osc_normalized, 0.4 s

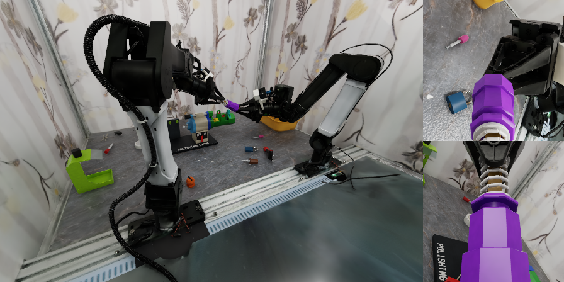R 265 -77 198, 37 93 2, 76 -31 57, 16. L 264 14 248, 1 -87 -50, -65 -39 65, 23. Camera -328 326 430, 80 -37 -48, -42 -91 0

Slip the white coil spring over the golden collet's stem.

[0.000, 0.000, 0.000, 0.000, 0.000, 0.000, 1.00, -0.004, -0.002, -0.001, 0.002, 0.002, -0.004, 0.30]
